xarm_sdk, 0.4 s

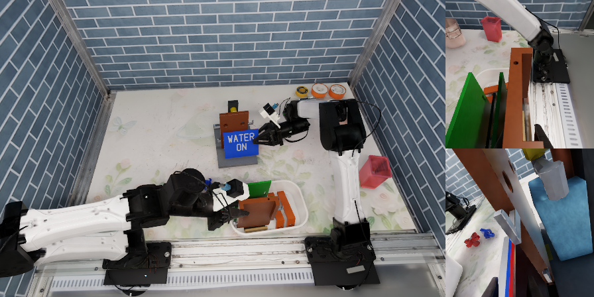R 383 -85 77, -20 96 -19, 88 9 -46, 25. L 64 -10 211, 6 -90 -44, -100 -7 0, 24. Camera -179 35 836, 57 0 -82, -3 -100 -2
right.set_servo_cartesian([383.5, -84.9, 77.1, -112.1, -60.0, 30.9])
right.set_gripper_position(233)
left.set_servo_cartesian([64.3, -10.3, 210.9, 179.7, -63.8, -85.6])
left.set_gripper_position(219)

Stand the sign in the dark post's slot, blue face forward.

right.set_servo_cartesian([382.3, -85.5, 76.1, -111.4, -59.9, 30.1])
right.set_gripper_position(237)
left.set_servo_cartesian([62.3, -9.2, 210.7, 179.3, -64.3, -85.8])
left.set_gripper_position(0)
